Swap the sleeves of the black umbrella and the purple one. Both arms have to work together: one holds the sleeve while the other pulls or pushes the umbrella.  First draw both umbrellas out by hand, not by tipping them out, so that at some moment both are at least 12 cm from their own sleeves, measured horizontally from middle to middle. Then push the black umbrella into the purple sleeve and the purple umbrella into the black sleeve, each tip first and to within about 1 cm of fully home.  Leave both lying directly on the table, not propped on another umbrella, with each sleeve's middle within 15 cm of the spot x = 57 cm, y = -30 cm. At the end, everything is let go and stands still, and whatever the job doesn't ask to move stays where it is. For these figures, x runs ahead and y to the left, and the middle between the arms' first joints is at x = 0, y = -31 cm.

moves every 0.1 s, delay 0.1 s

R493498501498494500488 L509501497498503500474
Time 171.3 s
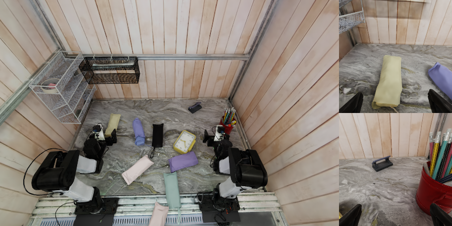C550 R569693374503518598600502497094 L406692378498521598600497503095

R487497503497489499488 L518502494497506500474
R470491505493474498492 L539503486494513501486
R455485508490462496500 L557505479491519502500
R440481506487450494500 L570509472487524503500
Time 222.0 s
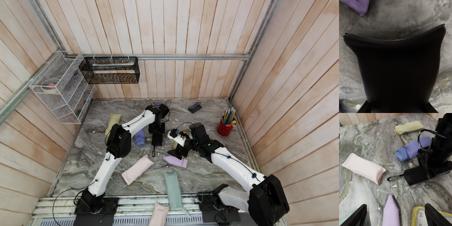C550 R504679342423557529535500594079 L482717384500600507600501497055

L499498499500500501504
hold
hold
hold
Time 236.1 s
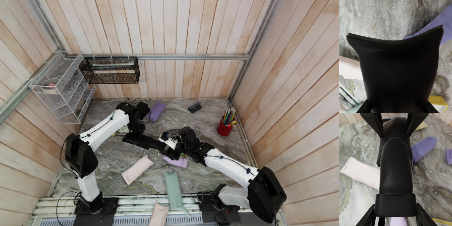C550 R495681339425559531538499592052 L458684354499600500535501593057

R515505491497500498490 L453494511505494514500
R513505491497500498490 L455493510505494514500
R512505492497500498490 L457493509505494514500
R511505492 L460492509506495514500
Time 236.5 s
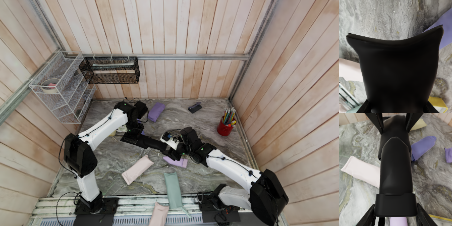C550 R496681339426559531538500592052 L455684355499600499534501594057

R510505493 L463492508506495514500
R508505493 L471492505505496511500
R504502495 L485492501503498506500
R499498498501498502490 L497494498
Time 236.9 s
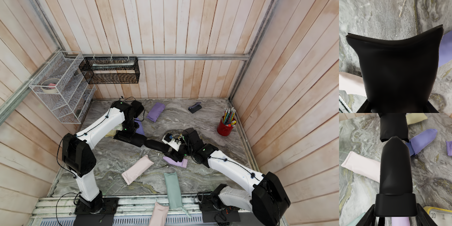C550 R499684337428563529540502592052 L444683358485599504530501595057

R497494501503498503490 L503497497
R496494501503498503490 L505500498
R496494502503498503490 L505500499
R496494502502499502490 L505500500
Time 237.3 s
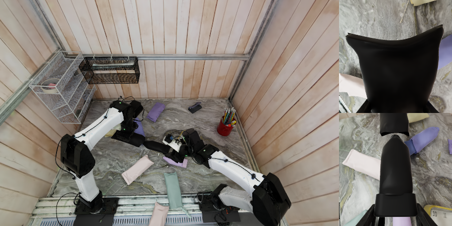C550 R499684337427562529538502592052 L444682357484599504529501596057

R497496502 L504500500
R499498502 L504500500
R499498502 L504500500
L503500500
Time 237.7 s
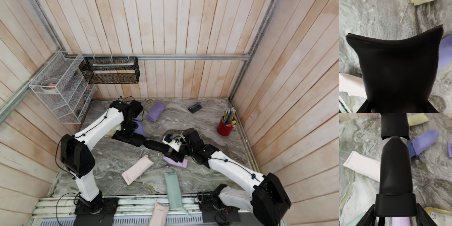C550 R499683337426561529538501593052 L444683357485599503529501596057

L502500501
hold
hold
hold
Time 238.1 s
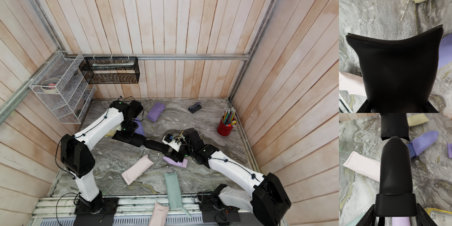C550 R499683337426561529538501593052 L444683357486599503529501596057

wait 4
R510499502 L495505498501497499500
R520499502 L488511494501494499500
R529499500 L475524485501487498500
R531499495 L463534479501480497500
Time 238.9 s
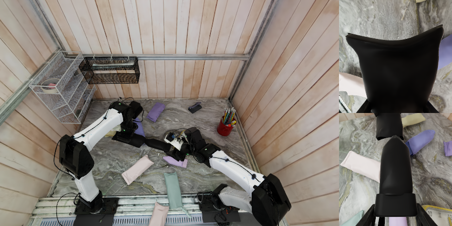C550 R504682340427561532541501591051 L442685355486599503526501597057

R520502489499496500490 L461537479502477496500
R509508486497495499490 L466536484504478495500
R503511485496495499490 L478536492505483496500
R501511486496496499490 L486538496504488497500
